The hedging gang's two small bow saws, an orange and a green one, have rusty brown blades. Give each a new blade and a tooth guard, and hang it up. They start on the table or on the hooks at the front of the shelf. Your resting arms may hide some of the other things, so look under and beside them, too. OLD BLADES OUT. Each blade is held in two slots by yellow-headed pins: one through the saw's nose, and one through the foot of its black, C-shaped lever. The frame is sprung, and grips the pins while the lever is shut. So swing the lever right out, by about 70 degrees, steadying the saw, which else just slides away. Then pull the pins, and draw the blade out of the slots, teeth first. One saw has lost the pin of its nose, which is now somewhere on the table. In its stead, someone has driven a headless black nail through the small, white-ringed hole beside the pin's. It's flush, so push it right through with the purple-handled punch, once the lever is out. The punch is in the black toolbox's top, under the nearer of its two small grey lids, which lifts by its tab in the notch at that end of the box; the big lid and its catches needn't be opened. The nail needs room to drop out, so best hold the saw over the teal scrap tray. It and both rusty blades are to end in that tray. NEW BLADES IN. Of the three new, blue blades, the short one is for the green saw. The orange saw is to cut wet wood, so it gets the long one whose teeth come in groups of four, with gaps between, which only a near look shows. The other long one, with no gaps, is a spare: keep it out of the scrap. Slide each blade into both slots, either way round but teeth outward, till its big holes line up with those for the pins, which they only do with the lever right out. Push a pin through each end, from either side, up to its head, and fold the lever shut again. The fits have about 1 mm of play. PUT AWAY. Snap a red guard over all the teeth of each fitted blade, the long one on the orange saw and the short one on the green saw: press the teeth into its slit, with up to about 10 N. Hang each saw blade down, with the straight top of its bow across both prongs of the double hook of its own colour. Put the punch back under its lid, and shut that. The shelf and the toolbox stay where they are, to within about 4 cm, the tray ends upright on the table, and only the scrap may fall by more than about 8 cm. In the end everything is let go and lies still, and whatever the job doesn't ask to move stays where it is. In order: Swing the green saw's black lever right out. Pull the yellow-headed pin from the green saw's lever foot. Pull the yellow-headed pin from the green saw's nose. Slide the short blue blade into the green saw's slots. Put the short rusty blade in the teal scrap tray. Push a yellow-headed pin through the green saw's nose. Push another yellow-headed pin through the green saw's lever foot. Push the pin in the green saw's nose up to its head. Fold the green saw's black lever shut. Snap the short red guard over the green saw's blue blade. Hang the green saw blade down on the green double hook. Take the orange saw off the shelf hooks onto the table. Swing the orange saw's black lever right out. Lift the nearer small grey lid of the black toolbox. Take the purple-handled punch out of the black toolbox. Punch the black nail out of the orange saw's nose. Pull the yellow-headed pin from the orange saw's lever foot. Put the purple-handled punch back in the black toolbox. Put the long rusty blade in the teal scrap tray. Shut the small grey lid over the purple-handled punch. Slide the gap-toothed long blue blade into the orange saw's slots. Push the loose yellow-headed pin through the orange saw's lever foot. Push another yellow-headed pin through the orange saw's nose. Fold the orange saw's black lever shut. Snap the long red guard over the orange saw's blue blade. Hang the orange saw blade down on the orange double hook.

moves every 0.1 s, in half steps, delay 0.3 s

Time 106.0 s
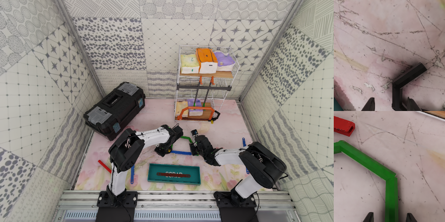C551 R544721357481571568596500527037 L490713342476597509550505587038

R495508512505496504500 L503522508
R495510512505496504500 L503522508
R499510507 L505518507
R503512500 L505512507
R503510497 L505506507
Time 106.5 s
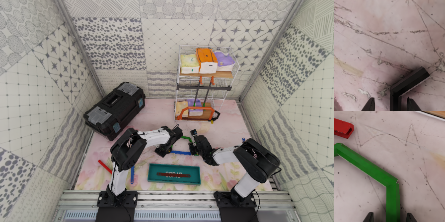C551 R543724360480569570596501527037 L490716342476597509549504587038

R503504497 L505504507
R503504497 L505504507
R503504497 L503504505
R503504497 L505504504
R503506497 L502504501
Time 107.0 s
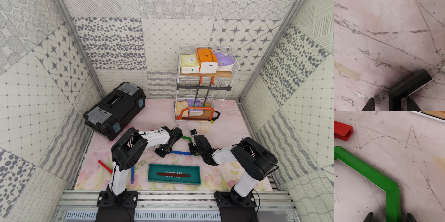C551 R543724360479568570596501527037 L491718343476597509549504587038

R502506494
R502506494
R504504495
R504504495
R504504495
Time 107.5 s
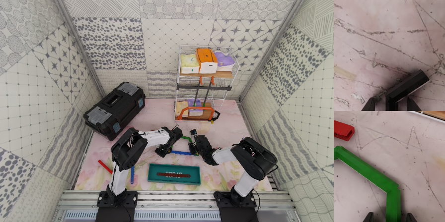C551 R543725361478568570596502529037 L491718343477597510549502587038

R504504495
R504504495
R504504495
R504504495
R503504497
R503504497
R503504497
R503504497
R503502497
R503502497
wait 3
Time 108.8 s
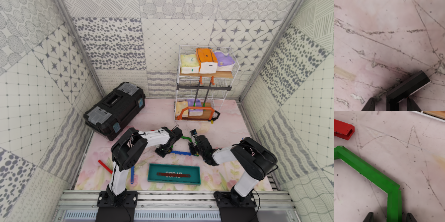C551 R543725360478568570596501529037 L491718343477597511550502587038

R499498502500500500462 L500500500500500500463
R499496502502500501462 L500500500500500500463
R497496503502500501484 L500500500500500500484
R496496502501500498485 L500500503503494500487
R496496502501500498485 L500500503503494500487
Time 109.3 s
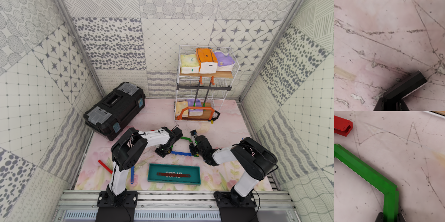C551 R544725360479569569596501529016 L491718343477597511550502587017

R499498502501500498485 L499500504503494500487
R500498503
R500496503
R500496503 L498500509503504500490
R499496502 L498498514503514500490
R499498502 L496498523503530500490
R499498502501502498490 L497498531503546500490
R497496503 L496498539503556500490
R496498502503502500490 L498498543504562498490
R494498500 L500498543506566500490
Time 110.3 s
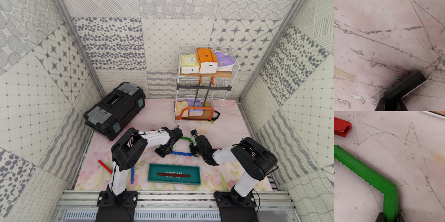C551 R544725360479569569596501528015 L491718343478597511555503583014

R494498500 L503498542504568501490
R494500500502500501490 L508498543504568501490
R493500499 L509498545504570501490
R491500498500500500490 L510498543504572501490
R491500498 L512498542503572500490
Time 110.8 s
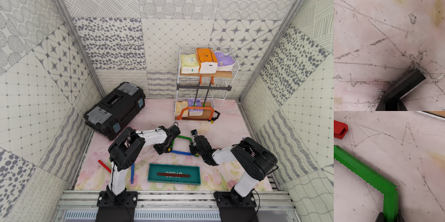C551 R544725360482569570597501525015 L490718349483597517577502564014

R490500497 L514498539503572500490
R491502498 L517498536503574500490
R491502498499498502490 L520498535503574500490
R493502496 L523498535504572501490
R494502498 L524498534504570501490
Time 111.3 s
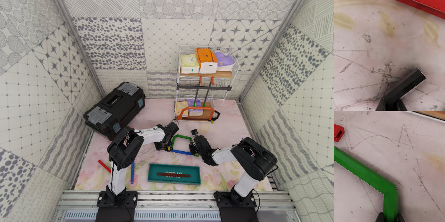C551 R544725361484568571597500522015 L491718356490597522593502536014

R497502497 L524498531503564500490
L525498529503558500490
L525498529503554500490
L526498528503554500490
L528498529504554498490
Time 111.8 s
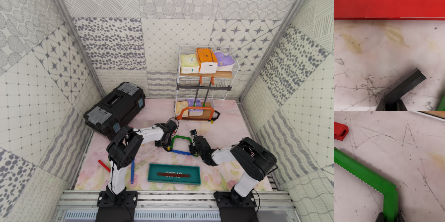C551 R543725360483569571597500524015 L493718360497597523600502504014

L523498525504542498490
L519498521504532498490
L514498517504524498490
L513498516504520498490
L513498516504518498490
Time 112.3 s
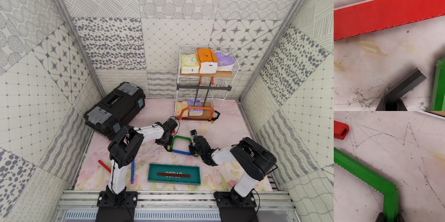C551 R543725360482569570597501524015 L495718362501597523599503483014

L513498516504516498490
L511498515504514498490
L510498513503510497490
L508498512503508497490
L506498511503506497490
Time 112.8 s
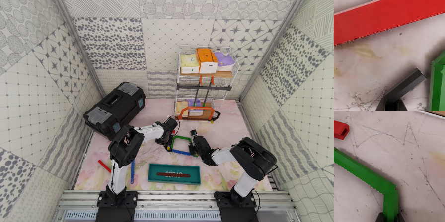C551 R543725360482569570597501524015 L496718363503597523597503478014

L506498511
L505498510
L503498503501500498520
L501498498500498500520
L501498498500498500516
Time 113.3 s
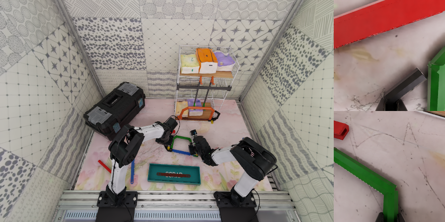C551 R543725360482569570597501524015 L496718364503597523597503475014

L507494495
R502500501499504502525 L508476494
R502500501499504502525 L508458494
R502502501499504502521 L502430491500500500509
L498406487501500498509
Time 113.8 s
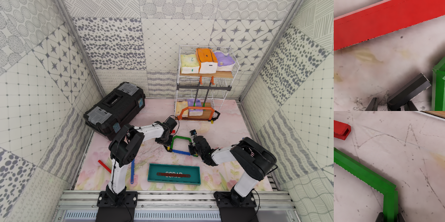C551 R543725360482569570597500525017 L495719364503597522597503476032

R504484495 L476412466500488497505
R505466488 L453424447500478494500
R506452487 L444448439498472496500
R506442487 L432472429494468498500
R510448485 L435482428491466498500
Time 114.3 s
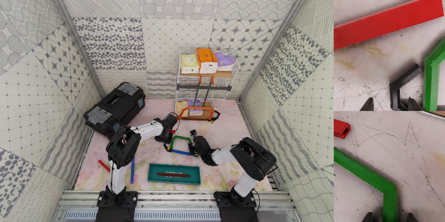C551 R543725359482569570597500525039 L494710363502597522598503478040

R513454482 L434482427493466496500
R510466488 L431478433494464495500
R507478495 L430478434495464493500
R503488503 L431480436495466493500
R502490504 L430482437494466495500
